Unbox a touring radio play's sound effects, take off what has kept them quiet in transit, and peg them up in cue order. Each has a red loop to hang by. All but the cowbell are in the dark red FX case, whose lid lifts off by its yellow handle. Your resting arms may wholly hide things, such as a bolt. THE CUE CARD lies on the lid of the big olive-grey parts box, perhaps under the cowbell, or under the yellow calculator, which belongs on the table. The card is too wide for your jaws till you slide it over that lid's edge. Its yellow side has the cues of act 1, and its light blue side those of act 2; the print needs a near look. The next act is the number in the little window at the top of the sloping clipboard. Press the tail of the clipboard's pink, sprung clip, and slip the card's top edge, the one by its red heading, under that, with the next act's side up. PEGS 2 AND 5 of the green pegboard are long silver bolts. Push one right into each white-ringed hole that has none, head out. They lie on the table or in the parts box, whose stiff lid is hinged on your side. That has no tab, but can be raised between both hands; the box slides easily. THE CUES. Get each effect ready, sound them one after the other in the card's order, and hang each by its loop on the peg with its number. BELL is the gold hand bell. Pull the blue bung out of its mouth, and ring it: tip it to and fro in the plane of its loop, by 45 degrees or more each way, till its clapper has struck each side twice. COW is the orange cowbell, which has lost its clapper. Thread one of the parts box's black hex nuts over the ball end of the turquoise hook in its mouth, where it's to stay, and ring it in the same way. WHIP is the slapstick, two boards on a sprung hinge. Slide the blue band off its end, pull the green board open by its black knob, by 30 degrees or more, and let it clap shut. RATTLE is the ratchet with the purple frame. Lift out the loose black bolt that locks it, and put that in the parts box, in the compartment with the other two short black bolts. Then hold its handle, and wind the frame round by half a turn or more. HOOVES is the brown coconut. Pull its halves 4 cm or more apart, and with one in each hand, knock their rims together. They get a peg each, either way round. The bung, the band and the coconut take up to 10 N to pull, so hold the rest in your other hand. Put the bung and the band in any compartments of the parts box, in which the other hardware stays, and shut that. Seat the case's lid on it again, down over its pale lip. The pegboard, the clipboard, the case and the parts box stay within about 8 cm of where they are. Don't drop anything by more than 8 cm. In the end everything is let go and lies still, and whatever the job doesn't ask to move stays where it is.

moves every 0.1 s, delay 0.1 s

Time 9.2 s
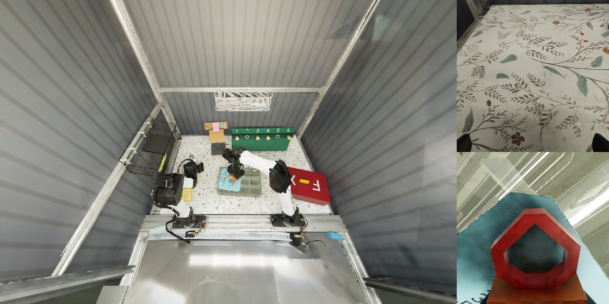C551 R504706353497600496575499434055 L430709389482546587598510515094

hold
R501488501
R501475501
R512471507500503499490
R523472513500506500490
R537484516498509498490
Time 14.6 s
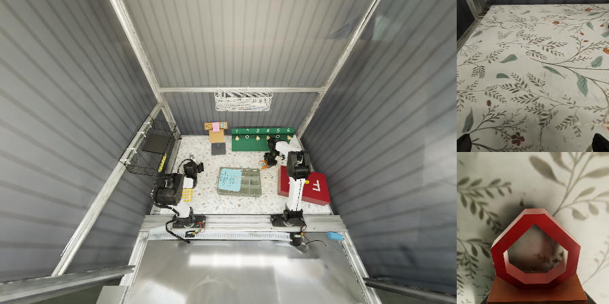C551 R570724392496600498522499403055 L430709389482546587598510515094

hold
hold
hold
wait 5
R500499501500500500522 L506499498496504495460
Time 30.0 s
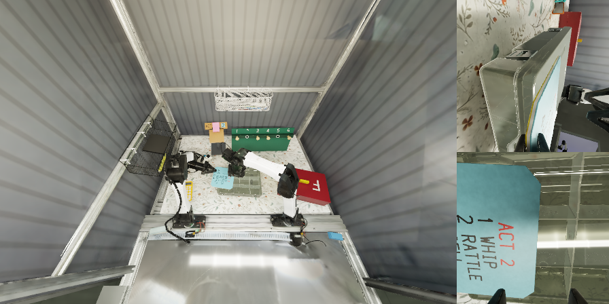C551 R506696347493599514600507502046 L473704368594533489533406496008

R511487501523482494500 L499504498
R511489502523482494500 L499504498
R510490503523482493500 L499504498
R509490504524482493500 L499504498
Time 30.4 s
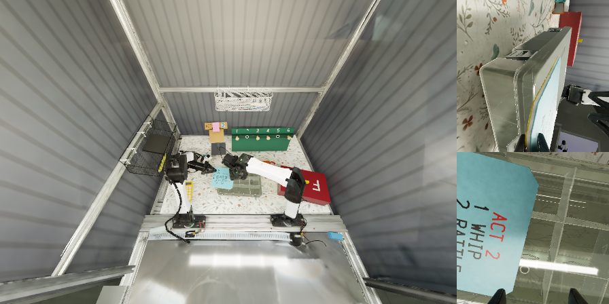C551 R510694346495595531598498521046 L473704368594533489533406496008

R509490505524482493500 L499504498
R509489504524482494500 L498504498
R508487505525482494500 L498504498
R507487505525482494500 L495490499
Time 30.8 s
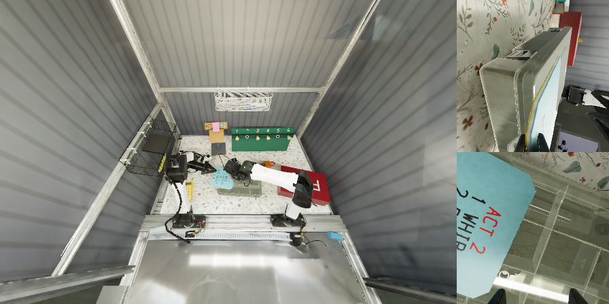C551 R514694346495589546592486536046 L473704368594533489533406496008

R506487505525482494500 L491476499
R506487506525482495500 L488462500
R505486506525483495500 L486451500
R502487506519488497500 L490457500499498496493
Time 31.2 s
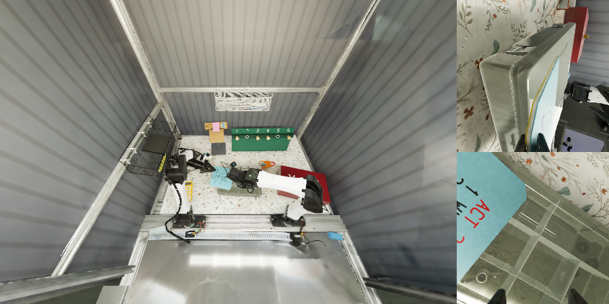C551 R519693346490578562580469551046 L470699368590541485541409494007

R501486506520488498500 L495451501498497492493
R502487505521487497500 L500443503499495489494
R506488502523484496500 L508433505500492488494
R504484502524483496500 L516427505501488486495
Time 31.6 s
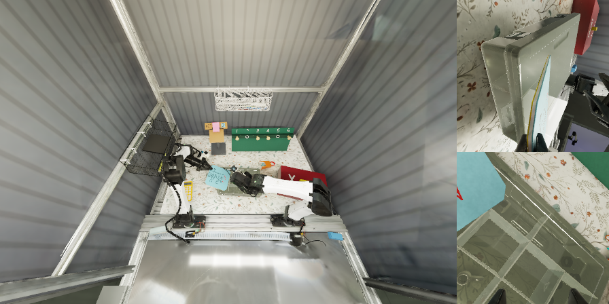C551 R520692347485569571571458556046 L467694367587546482546411494006

R502482504525483497500 L521423501502481483495
R501482504525483497500 L523422498502476481500
R501482503525483497500 L523426496502474478500
R501481502525483497500 L524427499503475475500
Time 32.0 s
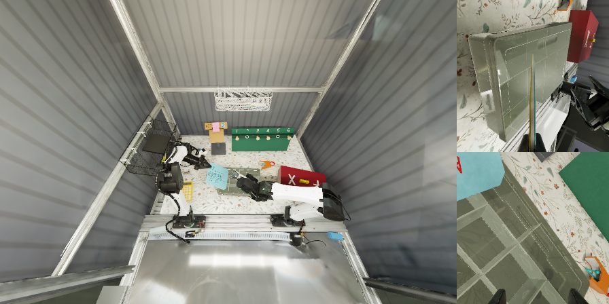C551 R524691348475557579556442559046 L467682364585553494553415498003

R500480502525483497500 L524430502504478473497
R500479501525483498500 L524432501504481472497
R500479500525483498500 L524434499505484472497
R500479500524482499500 L524435496506486473497
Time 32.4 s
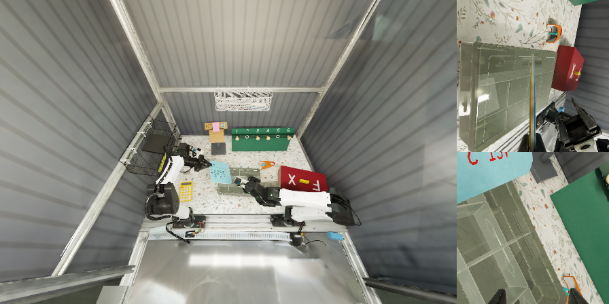C551 R526689348464543583539426555046 L469674363583552521551415510003

R500478500524482499500 L525438495507487474497
R499478499523481499500 L526442495508487476497
R499478498524480499500 L526450497509487478497
R499478497523480499500 L526458499509487479497
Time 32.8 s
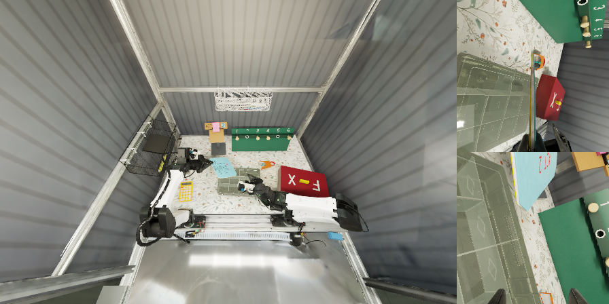C551 R528687349451530582523414546046 L472667364576546545542411520003

R499478495524479499500 L525469503510487481497
R498477494524478499500 L525477507510487482497
R498479493522479500500 L525485511512487483497
R497479492520481500500 L525489515513487484497
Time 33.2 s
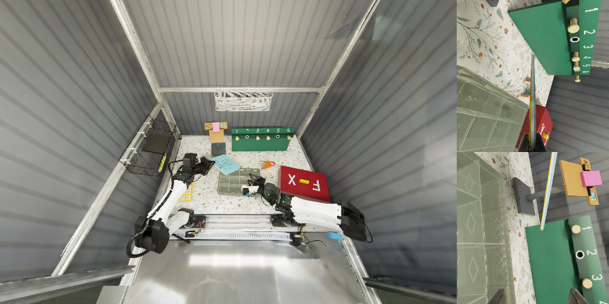C551 R531684350438519576509405530046 L475672367560543568531410530003

R486482500515485502500 L525492518514488485497
R479485507511489504500 L525490521515490485497
R479487509508493506500 L524484518514496486497
R479482512507495508500 L525479514514500486497
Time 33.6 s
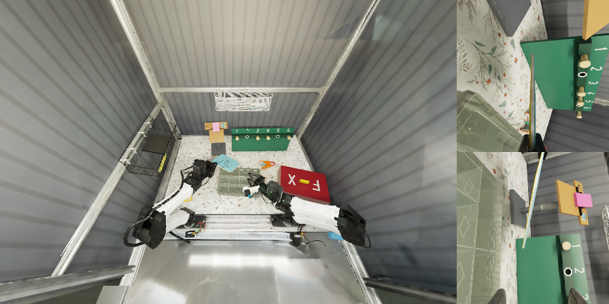C551 R528686352431518571500403525046 L476682372542541581525409533003

R480468514508497512500 L527473511514504485497
R480463516509498514500 L529476508513507486497
R484466513508498513500 L531478503511511487497
R487470510507498511500 L532474500510514488497
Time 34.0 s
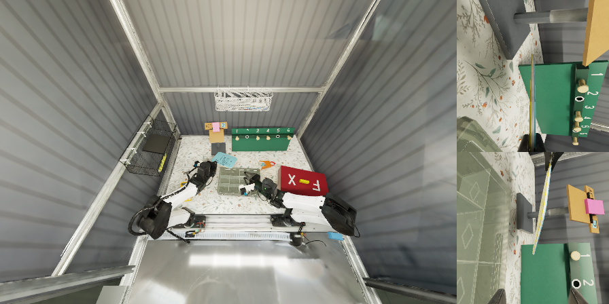C551 R522687356430519569499403525046 L474686377529536589519407531003

R489472509507499511500 L532471497509517488497
R489473508507499510500 L533471496508519489497
R490476508506499510500 L534473495507520489497
R491475508506499509500 L534475494507520490497
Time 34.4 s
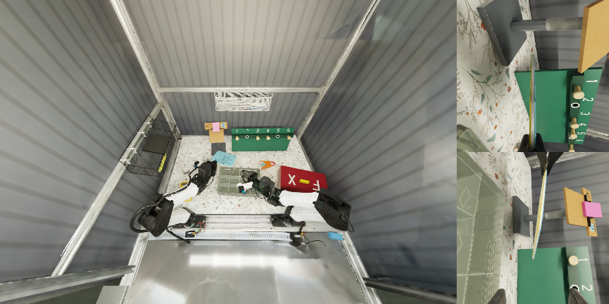C551 R519687358430517569499403524046 L474685378526533591517406529003

R491474509506499510500 L534475494506521490497
R492475507506499509500 L534477493506521491497
R494476505506499509500 L532481492504520492497
R496476502506499509500 L531484492503519493497
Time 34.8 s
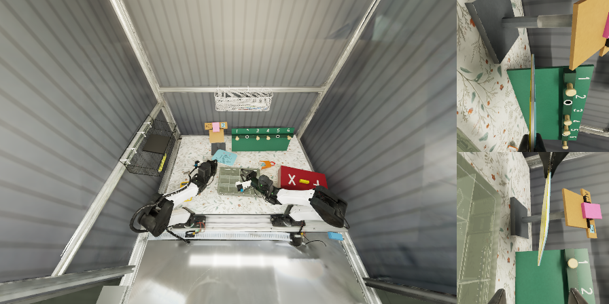C551 R518686360430517569500403524046 L476681378530528591514404525003

R497477502505499509500 L526488492502517495497
R497477502505499509500 L523491492501515496497
R497478502505499508500 L520493493500513497497
R497479502505499508500 L517495494500511497497
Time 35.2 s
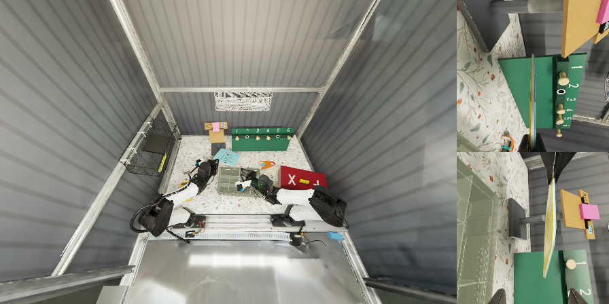C551 R517685361429515569501403523046 L479680378536526590513403523003

R498483501504499507500 L513497494500509498497
R499488500502500505500 L509500495499506499497
R500494500 L506501496499504499497
L503501498
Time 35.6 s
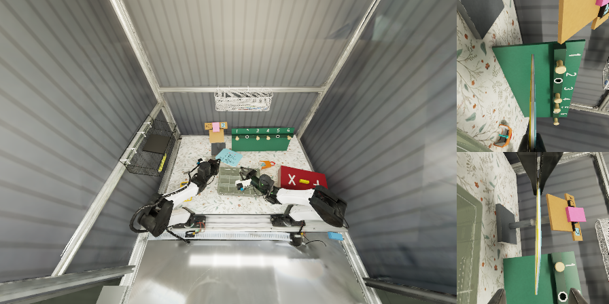C551 R516681361428508569507402519046 L482678377543525587512403521003

hold
hold
L499502500
L498502500
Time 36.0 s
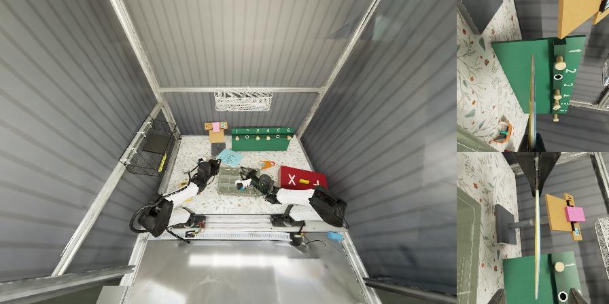C551 R516680361428508569508402519046 L483678376545525586512403521003

L498502500
L499502500
hold
L499502500
L498502500
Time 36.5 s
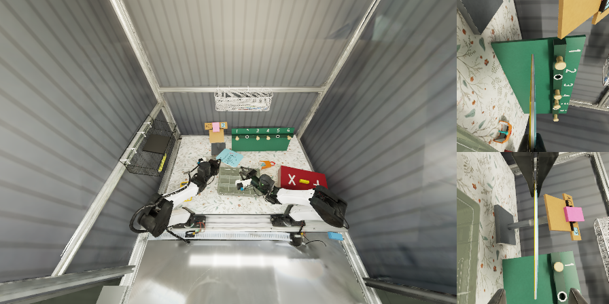C551 R516680361428507569508402519046 L483678376545524586512403521003

hold
R494502508
R488503515500499499500
R488504514
R489506514
R489503512
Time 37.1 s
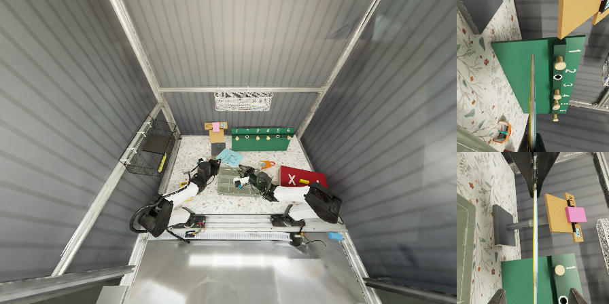C551 R514680365428509569507402520046 L483678376545524586512403521003

R488501513
R491501510
R493501508
R493502507501498500500
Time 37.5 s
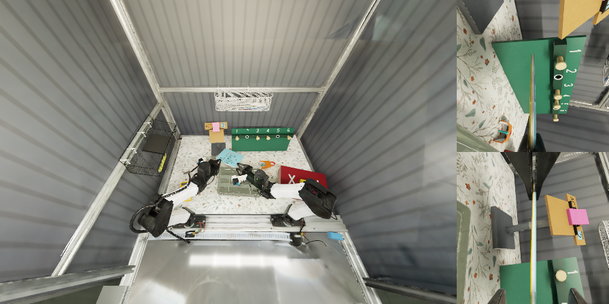C551 R511680368428508569508402520046 L483678376545525586512403522003

R493503508
R493504508
R493504508
R493503507
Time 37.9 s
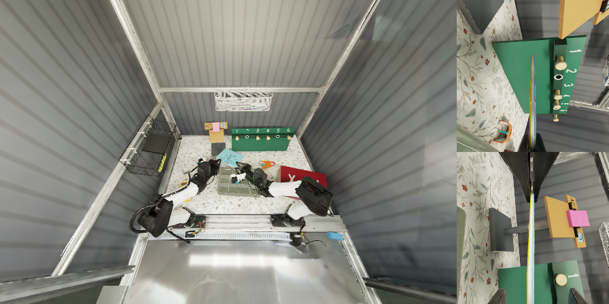C551 R509680371428508569508402520046 L483678376545525586512403522003

R495503505
R497503503
R499504501
R499504501
